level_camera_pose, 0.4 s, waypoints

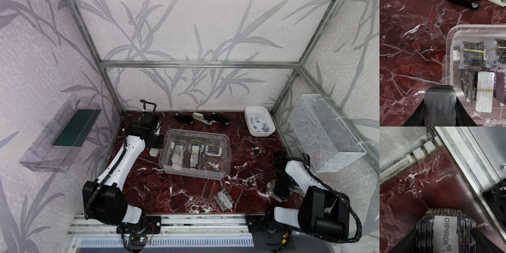R 481 830 253, 38 90 -23, -52 0 -85, 63. L -163 697 457, 5 90 43, 99 0 -13, 37. Camera 883, 1 77 63, 100 -1 0
R620707313538590477448500415063 L459674364505590543599500487037

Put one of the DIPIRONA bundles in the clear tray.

R620699313537590477448499415022 L459674364505590543599500487023
